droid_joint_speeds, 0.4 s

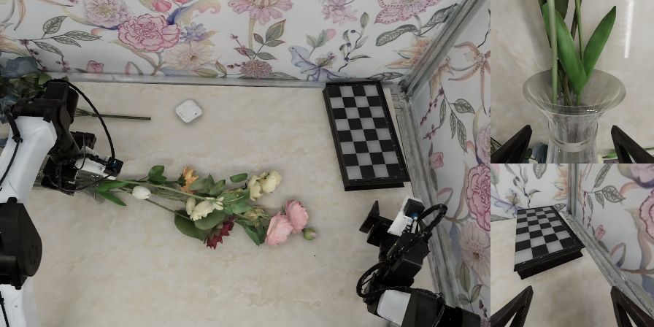R joints -21 89 14 54 0 -1, 340 -437 82, 88 -35 -32, -36 -93 2, 95. L joints -2 127 112 -75 0 99, 429 294 81, 0 0 -100, -98 20 0, 95. Camera 1 -12 989, 45 -8 -89, -2 -100 8

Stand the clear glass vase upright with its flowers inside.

[0.00, 0.00, 0.00, 0.00, 0.00, 0.00, 0.00, 0.00, 0.02, -0.30, 0.33, 0.00, 0.00, 0.00]
